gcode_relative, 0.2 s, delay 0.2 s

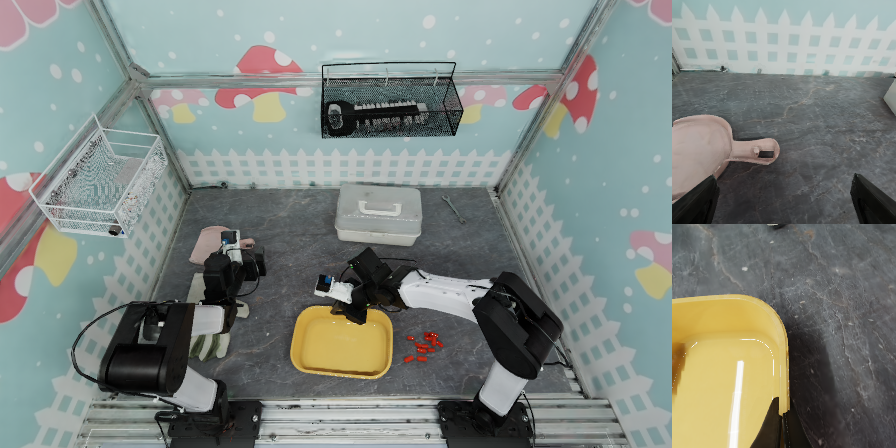R 238 35 69, 2 63 -78, 99 -14 -10, 3. L 393 287 111, 94 -5 -34, -3 -100 6, 89. Camera -117 39 879, 62 -1 -78, 0 -100 1

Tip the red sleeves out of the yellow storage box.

T1 G91 G1 X-0.1 Y0.2 Z-8.2 A0.2 B0.0 C-0.2 S0.0
